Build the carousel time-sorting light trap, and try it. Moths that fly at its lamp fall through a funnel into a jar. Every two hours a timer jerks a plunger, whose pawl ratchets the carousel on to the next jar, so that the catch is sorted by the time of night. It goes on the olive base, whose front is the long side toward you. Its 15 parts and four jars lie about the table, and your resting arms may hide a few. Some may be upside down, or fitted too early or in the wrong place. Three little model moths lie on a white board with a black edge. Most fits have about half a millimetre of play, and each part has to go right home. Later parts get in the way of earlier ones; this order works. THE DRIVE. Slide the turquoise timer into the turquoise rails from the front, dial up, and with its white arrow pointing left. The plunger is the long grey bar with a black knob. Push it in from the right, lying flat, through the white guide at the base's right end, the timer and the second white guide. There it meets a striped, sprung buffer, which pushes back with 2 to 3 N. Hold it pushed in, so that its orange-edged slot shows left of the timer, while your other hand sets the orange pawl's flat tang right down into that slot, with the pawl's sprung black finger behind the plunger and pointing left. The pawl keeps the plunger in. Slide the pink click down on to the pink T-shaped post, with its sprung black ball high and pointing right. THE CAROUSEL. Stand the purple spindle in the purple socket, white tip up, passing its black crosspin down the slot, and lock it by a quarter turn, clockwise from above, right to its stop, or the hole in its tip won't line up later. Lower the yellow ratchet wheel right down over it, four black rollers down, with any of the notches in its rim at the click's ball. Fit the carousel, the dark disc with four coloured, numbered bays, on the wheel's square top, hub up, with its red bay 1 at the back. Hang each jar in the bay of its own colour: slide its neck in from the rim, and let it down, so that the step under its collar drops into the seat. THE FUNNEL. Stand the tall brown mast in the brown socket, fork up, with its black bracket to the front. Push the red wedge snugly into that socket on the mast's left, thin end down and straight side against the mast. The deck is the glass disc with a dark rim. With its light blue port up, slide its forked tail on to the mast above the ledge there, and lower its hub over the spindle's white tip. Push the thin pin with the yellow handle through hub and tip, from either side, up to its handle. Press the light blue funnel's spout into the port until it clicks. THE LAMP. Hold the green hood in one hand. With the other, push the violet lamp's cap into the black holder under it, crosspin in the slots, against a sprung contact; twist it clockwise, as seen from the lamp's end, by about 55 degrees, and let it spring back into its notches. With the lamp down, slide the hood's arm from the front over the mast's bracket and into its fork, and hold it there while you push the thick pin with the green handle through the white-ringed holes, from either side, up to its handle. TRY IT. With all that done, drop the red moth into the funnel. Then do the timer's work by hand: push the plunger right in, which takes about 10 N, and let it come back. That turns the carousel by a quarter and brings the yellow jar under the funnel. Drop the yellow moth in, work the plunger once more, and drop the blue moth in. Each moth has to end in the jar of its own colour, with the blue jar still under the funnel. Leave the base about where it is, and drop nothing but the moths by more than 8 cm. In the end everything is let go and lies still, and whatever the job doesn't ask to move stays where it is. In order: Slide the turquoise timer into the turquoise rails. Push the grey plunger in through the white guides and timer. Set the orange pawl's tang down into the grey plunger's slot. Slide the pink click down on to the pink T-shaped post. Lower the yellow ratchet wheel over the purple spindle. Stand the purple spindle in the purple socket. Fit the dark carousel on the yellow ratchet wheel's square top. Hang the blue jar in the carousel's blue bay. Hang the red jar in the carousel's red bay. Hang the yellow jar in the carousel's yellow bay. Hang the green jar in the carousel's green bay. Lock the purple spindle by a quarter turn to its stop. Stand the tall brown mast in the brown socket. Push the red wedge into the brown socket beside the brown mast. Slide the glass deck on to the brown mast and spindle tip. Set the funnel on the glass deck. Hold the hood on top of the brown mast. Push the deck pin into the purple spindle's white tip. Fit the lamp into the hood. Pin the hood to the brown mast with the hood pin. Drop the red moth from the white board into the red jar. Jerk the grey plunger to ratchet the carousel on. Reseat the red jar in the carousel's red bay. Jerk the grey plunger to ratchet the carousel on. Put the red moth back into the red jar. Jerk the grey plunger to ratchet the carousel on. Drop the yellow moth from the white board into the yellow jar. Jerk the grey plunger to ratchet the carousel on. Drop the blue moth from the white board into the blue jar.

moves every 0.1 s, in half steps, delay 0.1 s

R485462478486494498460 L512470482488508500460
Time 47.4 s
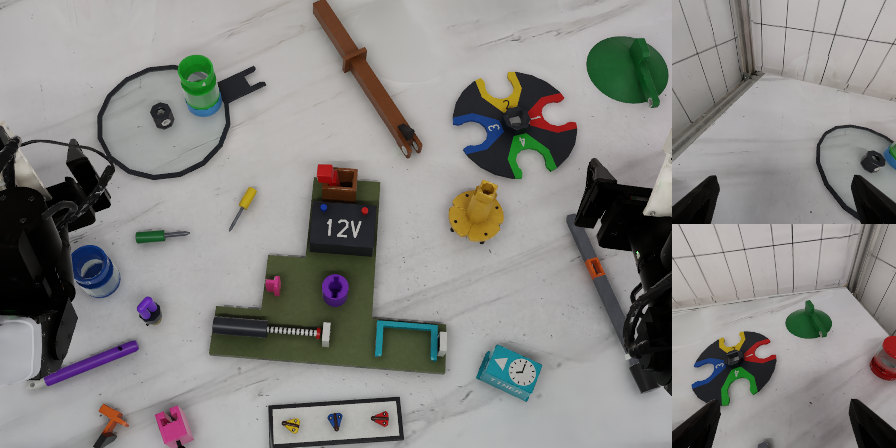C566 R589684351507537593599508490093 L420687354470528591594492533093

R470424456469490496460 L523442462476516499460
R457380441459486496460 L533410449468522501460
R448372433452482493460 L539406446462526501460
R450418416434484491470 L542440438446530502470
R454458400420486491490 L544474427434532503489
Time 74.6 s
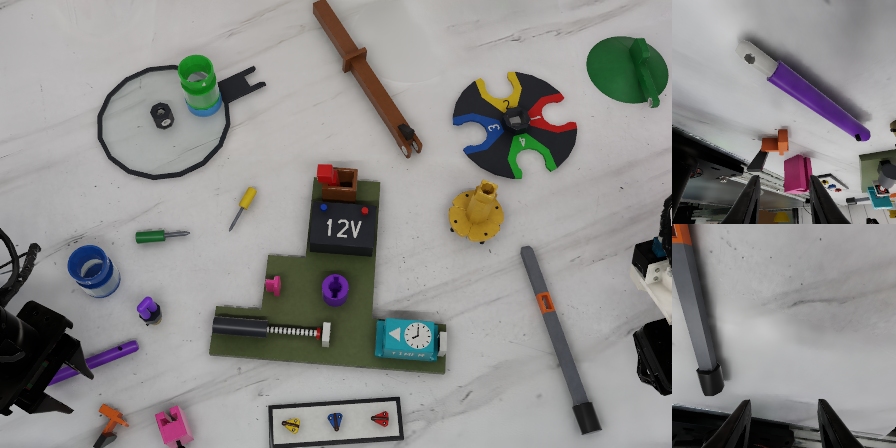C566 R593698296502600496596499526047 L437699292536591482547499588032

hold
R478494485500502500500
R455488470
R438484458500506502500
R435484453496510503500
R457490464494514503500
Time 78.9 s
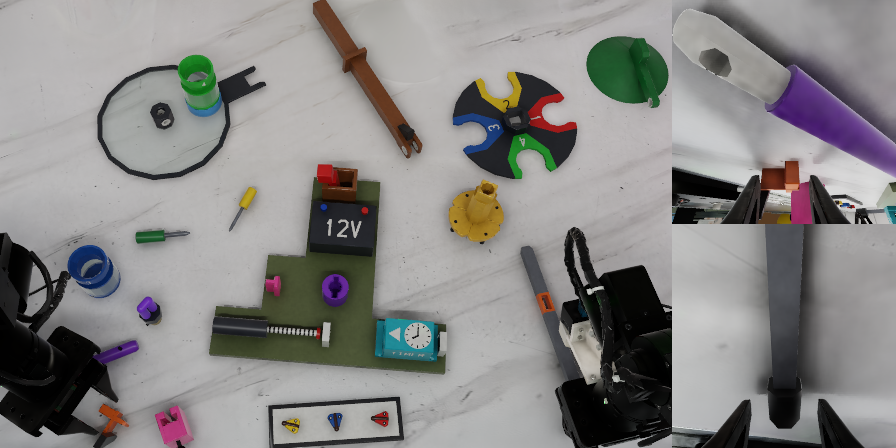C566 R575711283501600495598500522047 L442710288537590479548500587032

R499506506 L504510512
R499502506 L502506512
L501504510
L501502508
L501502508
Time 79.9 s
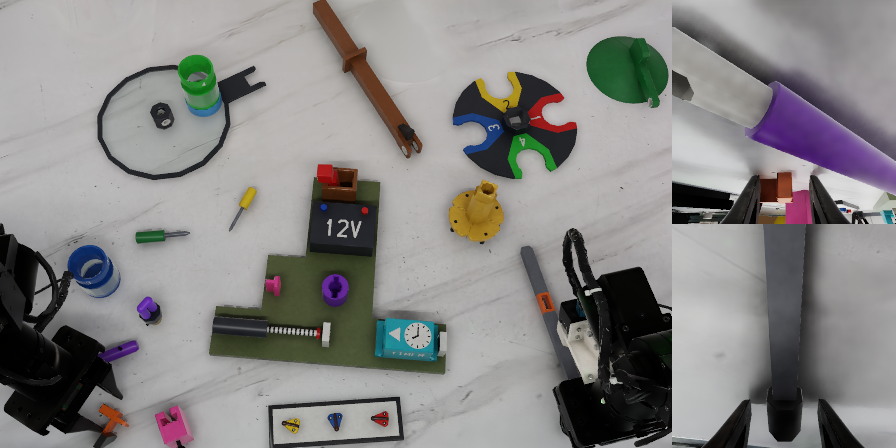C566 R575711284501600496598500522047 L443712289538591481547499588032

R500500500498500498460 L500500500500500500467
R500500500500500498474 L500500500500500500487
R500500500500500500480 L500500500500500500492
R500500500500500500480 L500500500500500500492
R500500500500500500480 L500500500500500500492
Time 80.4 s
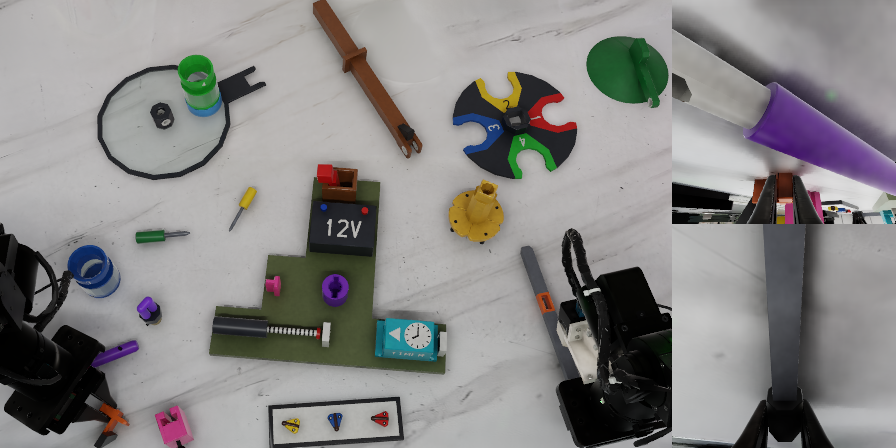C566 R575712284501600496598499522021 L443712289538591481547499588009

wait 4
R502462500500498500490 L498460500
R504426499 L498420502502502500492
R517414508500482500490 L497406506514514500492
R529420516502466502490 L495410507524526501492
R542448512500452500490 L497436494526536500492
R546464508498442498490 L497452492527542502492
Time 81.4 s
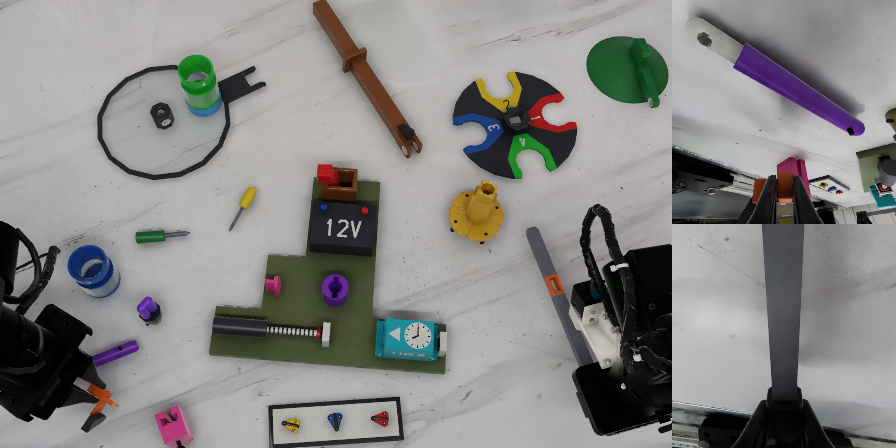C566 R578701286501600497596500529021 L442699292536593489553489584009

R544470514500436500490 L496458501533546503492
R543470520502434500490 L493458507537548505492
R544474526504432499490 L490458514539548507492
R544476526504432499490 L490458516541548506492
R544482528504432499490 L490460516541548506492
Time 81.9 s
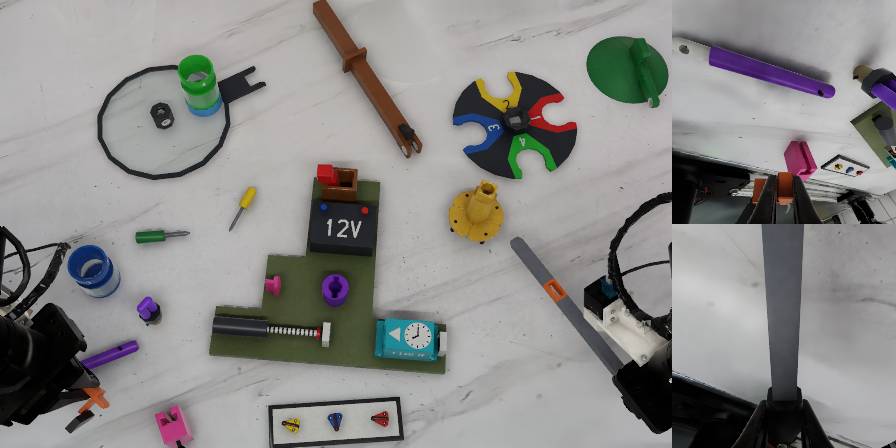C566 R587698288501600495581502558021 L443692292534594499572474565009

R545484530504434501490 L490458518543550506492
R545490534506434501490 L491458519543550506492
R547492536508434501490 L491456521545548506492
R548498538510434501490 L491456523547548503492
R548502538510434501490 L493454523547548503492
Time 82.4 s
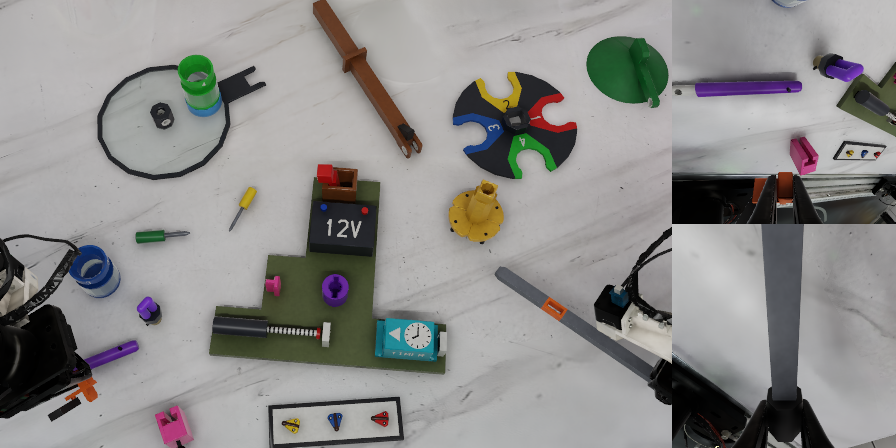C566 R596699291500600494557505582021 L442687293534593512586464536009

R548506540510434499490 L493452525547548503492
R546506540510434499490 L495450525549548503492
R538510541510434499490 L496450527549548503492
R530512540510436501490 L497450525551550503492
R503514536508448501490 L498448527551550503492
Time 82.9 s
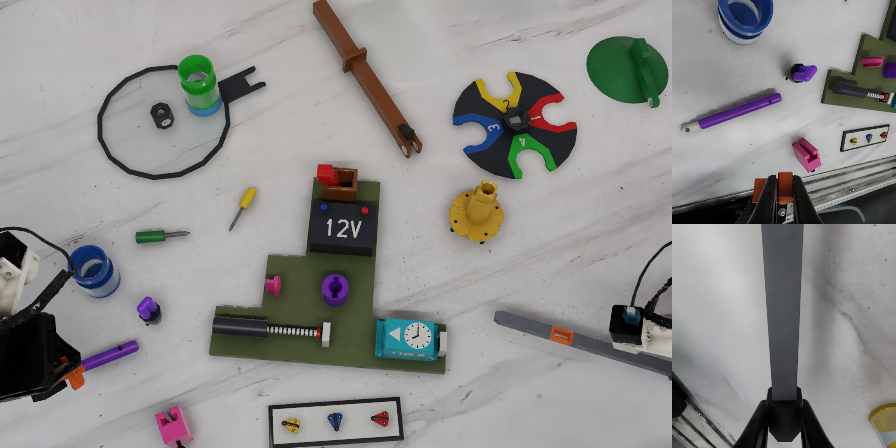C566 R604704295501600496524504597021 L441681295538589523591460505009

R480514529508462501490 L498446527553550503492
R461512522506476501490 L500446526553552505492
R445514512502486502490 L502444526555552504492
R442514506 L502444526555552504492
R444512506 L502444526555552504492
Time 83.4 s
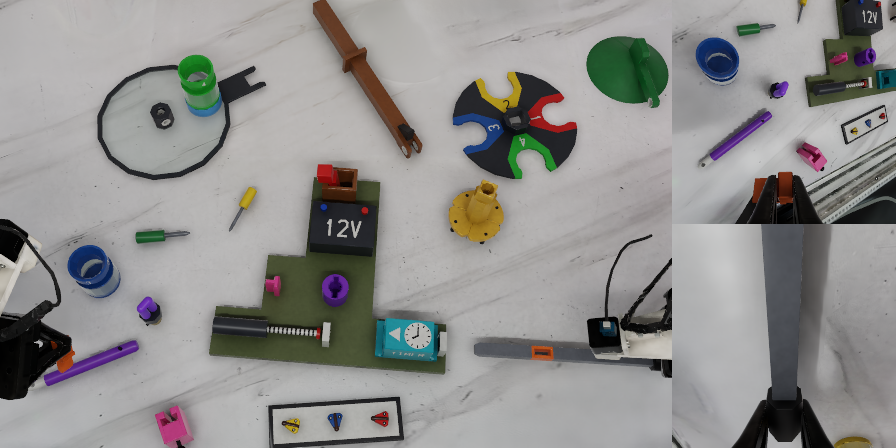C566 R598707299502600498505502600021 L440675298546583533588462472009

R464506503502506502490 L501444524555552504492
R482500501502508502490 L503444524555552502492
R494496501502508502490 L503444524555550502492
R496494501 L503446524555550502492
R496494499 L505446520553548503492
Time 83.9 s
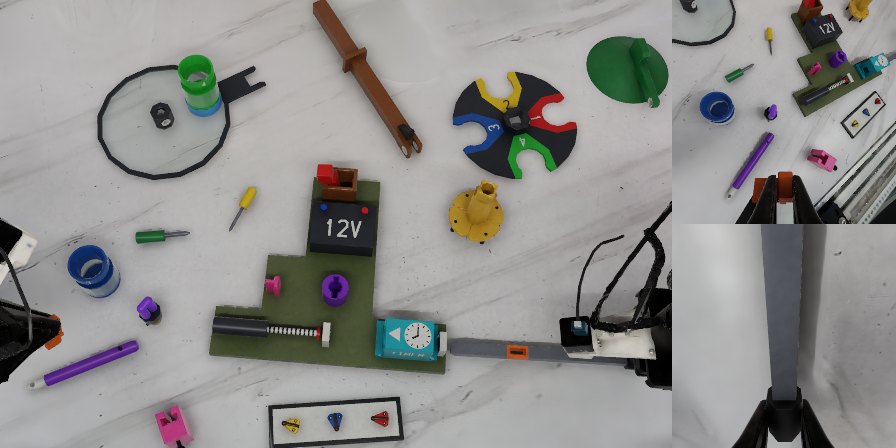C566 R594709300502600498507501600021 L439669300555574539577473442009

R496494499 L504450518549544503492
R496494499 L506452515545538504492
R495496497 L506460511535528503492
R495496497 L504462512533524501492
R495498497 L502462512532524499492
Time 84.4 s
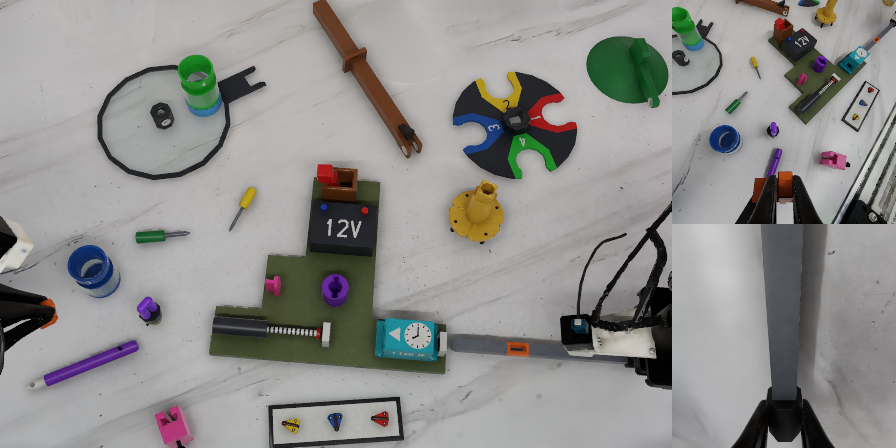C566 R594708300502600500508500600022 L439665302563567539563486424009

R495500497 L502460512534524499492
R497500496 L502462512532522499492
L503466508526516500492
L503472506520510499492
L503476506516506500492
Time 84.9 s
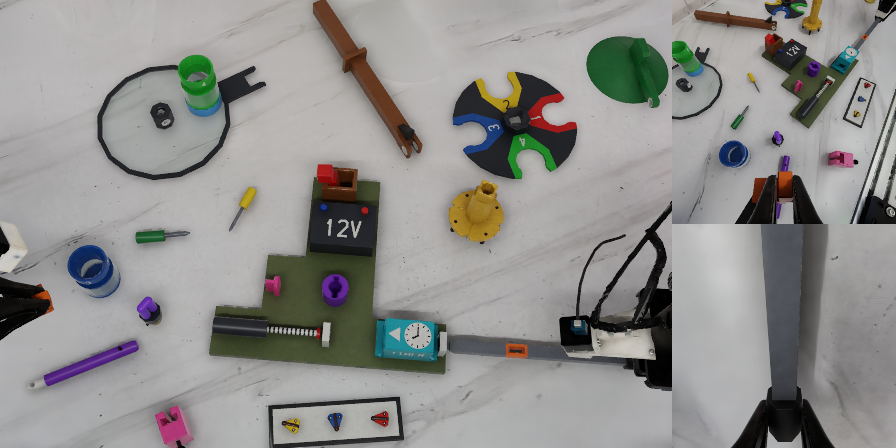C566 R593708299501600499508501600022 L439662303567563539554494416009

L503478506514504498492
L501478506514502498492
L501482504510500499492
L501488504506500499492
L502492502
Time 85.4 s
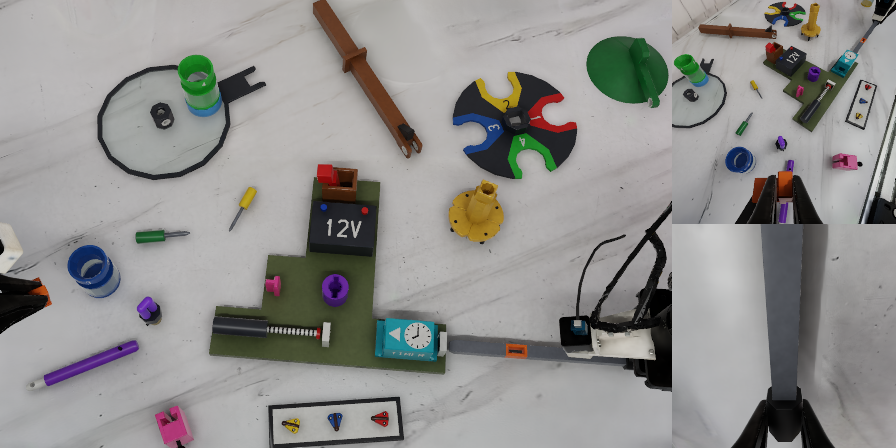C566 R593708299501600499508501600022 L439660303568561541553498415009

L502496500
hold
hold
hold
hold
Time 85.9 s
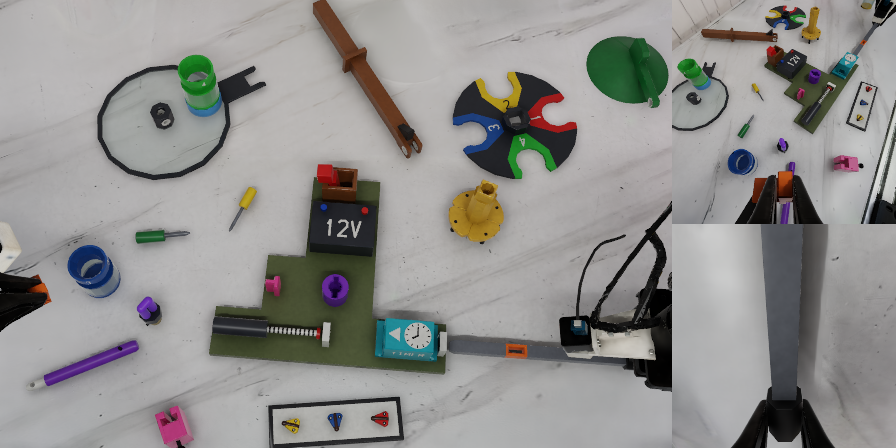C566 R593708299501600499508501600022 L439659303568560542553499415009

hold
hold
R498500502
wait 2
R496500501
R496500501
R494500501
R496500501
R496500501
hold
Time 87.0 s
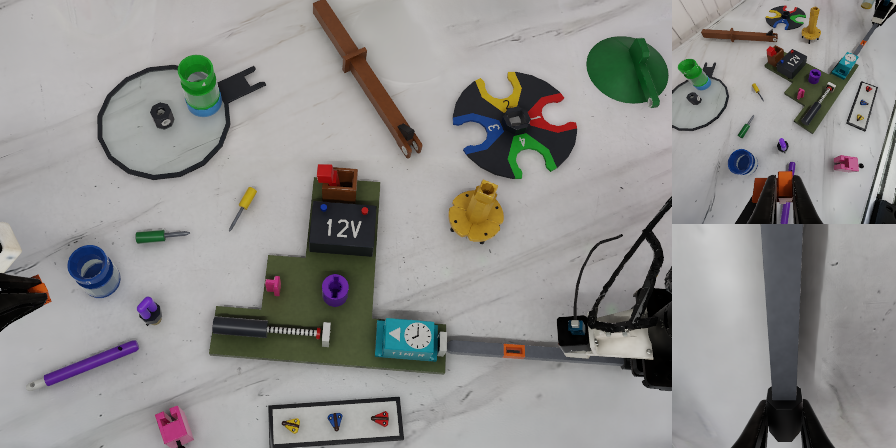C566 R593708300501600499508501600022 L439659303568560542553499415009

R496502501
hold
hold
R496502501
R496502501
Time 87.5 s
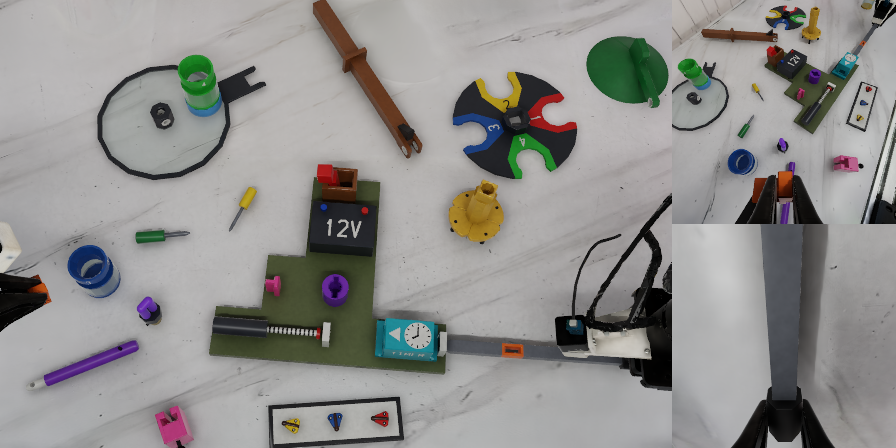C566 R592708300501600499508501600022 L439659303568560542553499415009

R496502501
hold
R498502500
R496502501
R496502501
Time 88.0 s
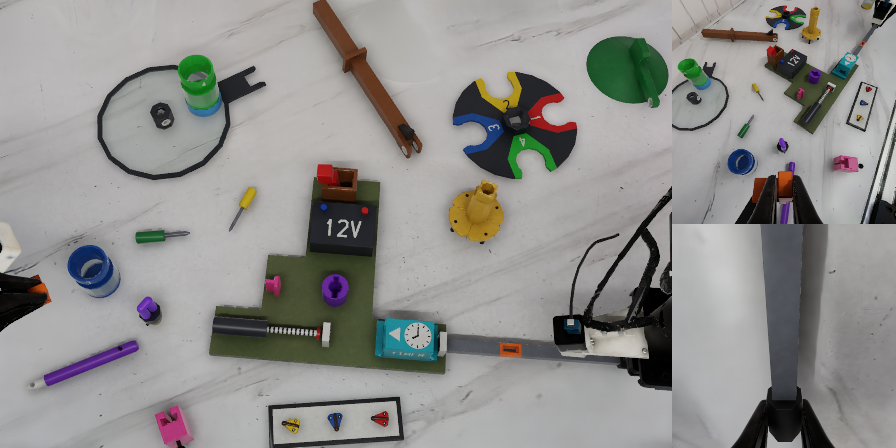C566 R592708300501600499508501600022 L439659303568560542553499415009

R496502501502500502490
R496502501
R494502501
R490502501
R484502502
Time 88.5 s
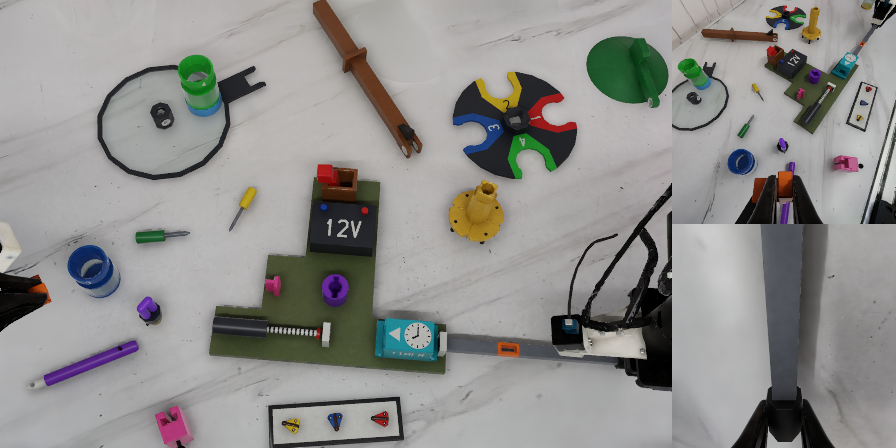C566 R591708300501600499509501600022 L439659303568560542553499415009

R484502500
R482502501
R484502498
R484502498
R486502498
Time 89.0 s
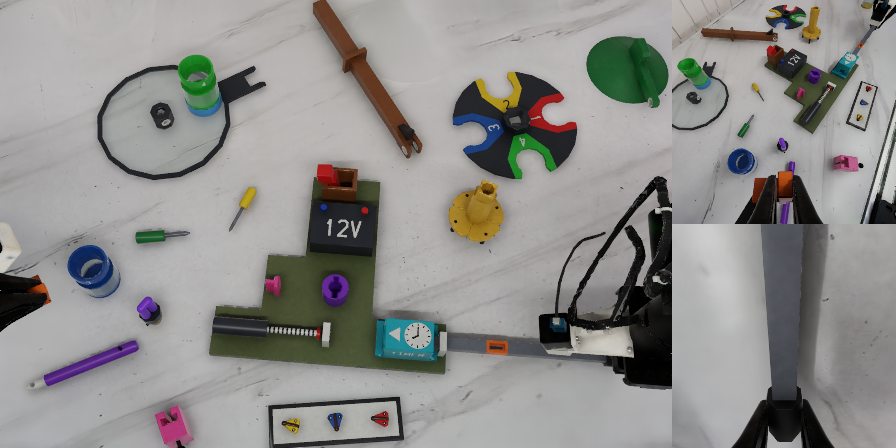C566 R587708300501600500508500600022 L439659303568561542553499415009

R484500498
R486500498
R486500498
R486500498
R486500500
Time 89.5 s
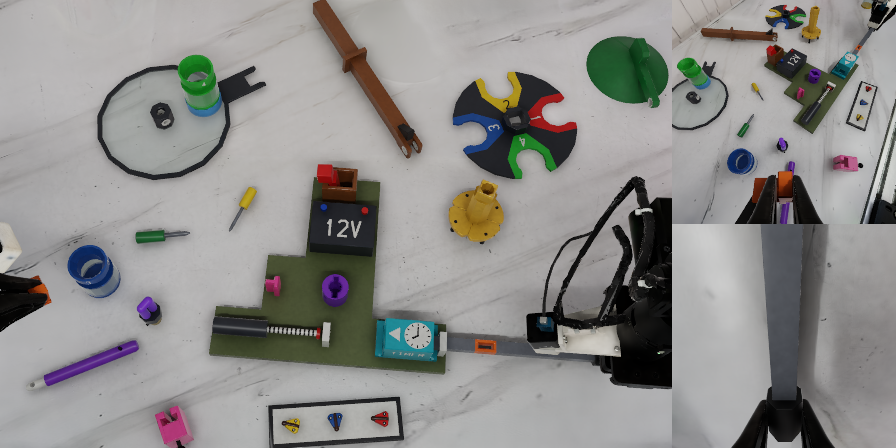C566 R584708301500600500508500600022 L439659303568561542553499415009

R484500500
R484500500
R486500500
R486500500
R484500500
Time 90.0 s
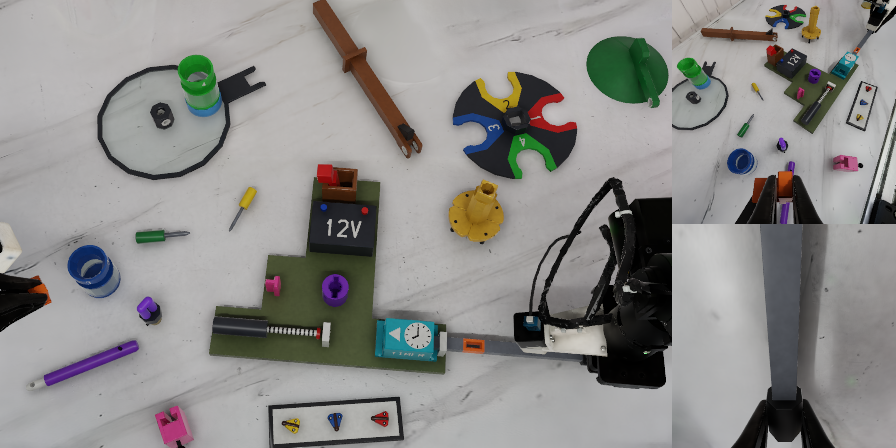C566 R581708301500600500509500600022 L439659303568561542553499415009

R484500502
R484500502
R486500502
R486500502
R484500502
